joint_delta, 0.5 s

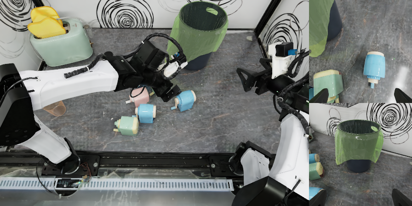R joints -34 42 36 -22 -56 -23, 263 -313 250, 87 41 -26, 42 -91 -1, 92. L joints -52 92 67 -21 5 7, 262 -60 162, 36 -60 -71, -88 -48 -3, 92. Camera -129 -1 703, 49 0 -87, 1 -100 0

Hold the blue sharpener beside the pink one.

R500499500500500500500 L471579572460537521500
